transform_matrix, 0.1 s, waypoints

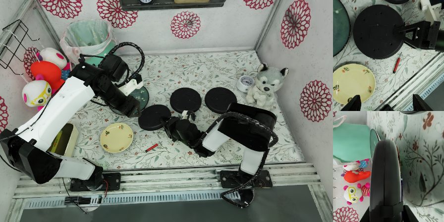R 245 24 64, 69 63 -34, -26 -23 -94, 32. L 207 138 220, 11 -34 -93, -59 -78 22, 64. Camera -198 -1 832, 55 1 -84, -1 -100 -2
right matrix: 0.673 -0.260 0.692 0.245 -0.739 -0.226 0.634 0.024 -0.008 -0.939 -0.345 0.064; gripper: 0.032
left matrix: 0.802 -0.588 0.106 0.207 -0.526 -0.778 -0.343 0.138 0.284 0.219 -0.933 0.220; gripper: 0.064

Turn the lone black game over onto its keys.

right matrix: 0.667 -0.271 0.693 0.245 -0.745 -0.246 0.620 0.018 0.003 -0.930 -0.366 0.056; gripper: 0.000
left matrix: 0.802 -0.588 0.107 0.207 -0.525 -0.779 -0.344 0.138 0.285 0.220 -0.933 0.221
